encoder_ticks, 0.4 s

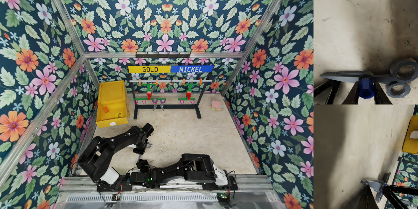R joints 90 126 72 -4 49 -42, 129 164 11, 75 35 -57, 50 26 82, 0. L joints -38 88 49 -51 0 -111, 188 161 31, -1 1 -100, 96 -29 -1, 20. Camera -117 68 886, 63 -1 -77, -1 -100 0
3071,3486,2872,2007,2603,1573,0,1616,3046,2601,1468,2047,785,20

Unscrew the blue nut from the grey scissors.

3071,3486,2872,2007,2603,1573,0,1611,3041,2600,1470,2045,771,36
